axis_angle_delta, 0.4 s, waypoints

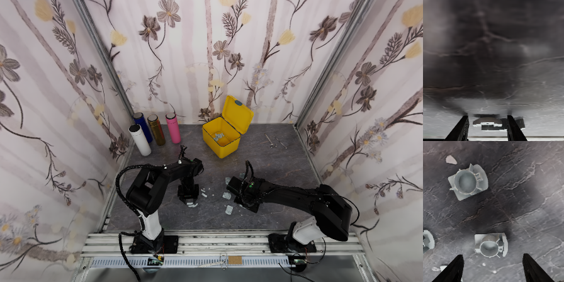R 170 -118 44, 18 -9 -98, -45 -89 0, 65. L 189 164 16, -33 -2 -94, 7 -100 0, 41. Camera -131 62 897, 63 -1 -77, -1 -100 1

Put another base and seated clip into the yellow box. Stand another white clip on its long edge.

right position: 0.1 0.3 -2.5; rotation: 0.41 -0.63 0.65 0.7; gripper: 6.6
left position: 0.0 0.0 0.0; rotation: 0.68 0.72 -0.10 0.1; gripper: 4.2
